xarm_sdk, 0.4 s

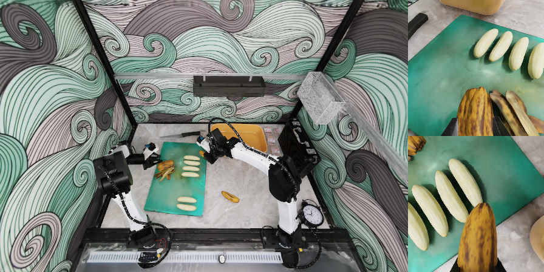R 379 43 116, 33 42 -85, 79 -62 0, 26. L 380 312 90, 33 -80 -51, -92 -39 1, 30. Camera -134 62 892, 65 0 -76, 0 -100 0
right.set_servo_cartesian([379.3, 42.5, 116.3, -179.9, -32.1, 51.8])
right.set_gripper_position(233)
left.set_servo_cartesian([380.4, 311.8, 89.8, 179.0, -59.6, -66.0])
left.set_gripper_position(271)

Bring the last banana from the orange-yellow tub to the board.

right.set_servo_cartesian([329.0, 83.0, 138.0, -179.0, -35.7, 67.6])
right.set_gripper_position(215)
left.set_servo_cartesian([380.4, 311.8, 89.8, 179.0, -59.6, -66.1])
left.set_gripper_position(278)
